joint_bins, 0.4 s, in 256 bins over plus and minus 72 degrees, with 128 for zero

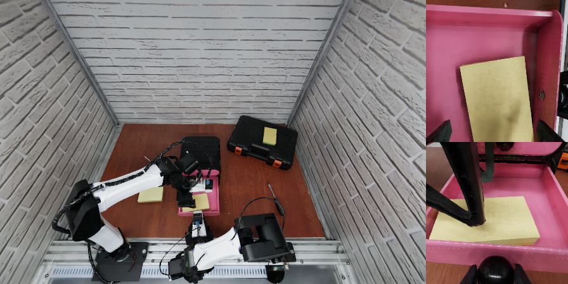R joints 100 106 57 -53 68 103, 106 -9 97, 93 9 -37, 10 -100 1, 31. L joints -49 93 74 -57 16 36, 185 17 130, -7 -34 -94, -100 -3 9, 76. Camera -116 -56 882, 63 -1 -78, 0 -100 1

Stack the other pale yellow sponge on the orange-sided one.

128 128 128 128 128 128 56 128 129 121 136 128 127 197
